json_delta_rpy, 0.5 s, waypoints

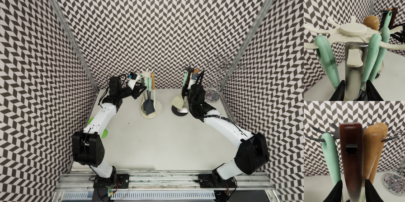R 475 -167 333, 99 -7 -12, -7 -100 0, 32. L 457 118 328, 59 -79 -19, -80 -60 1, 33. Camera -111 57 883, 63 1 -78, 0 -100 -2

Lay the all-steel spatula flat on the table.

{"right": {"position": {"x": -2.0, "y": 0.0, "z": 2.0}, "rotation": {"roll": 0.0, "pitch": 1.0, "yaw": 0.0}, "grip": 0.00}, "left": {"position": {"x": 0.0, "y": 2.0, "z": 6.0}, "rotation": {"roll": -0.4, "pitch": 0.0, "yaw": 0.2}, "grip": 0.00}}
